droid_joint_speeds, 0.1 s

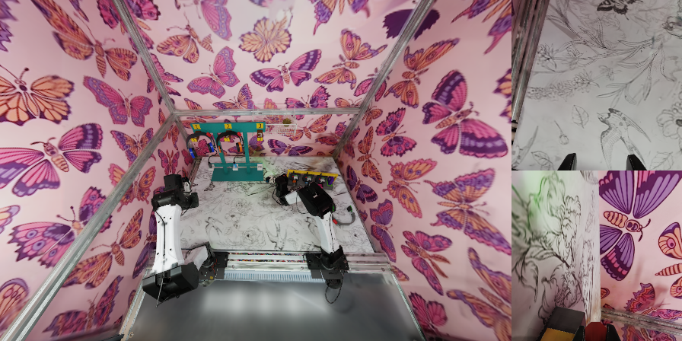R joints 31 130 63 48 45 -79, 508 -136 54, 94 -25 -24, 24 -3 97, 13. L joints 19 62 68 -73 1 4, 218 377 216, 40 11 -91, 26 -97 0, 33. Camera -107 35 872, 63 3 -78, 2 -100 -2

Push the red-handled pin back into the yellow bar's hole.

[0.00, -0.01, -0.03, 0.01, 0.03, -0.02, 0.64, 0.00, 0.00, 0.00, 0.00, 0.00, 0.00, 0.62]
